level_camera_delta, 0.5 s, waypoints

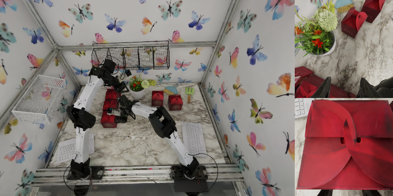R -239 839 483, -65 76 -1, -1 0 100, 46. L -163 644 611, 53 81 27, 46 -1 -89, 50. Camera 893, -2 78 63, 100 3 0

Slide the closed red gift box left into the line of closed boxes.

R493496506504500501499 L500500501500499501501
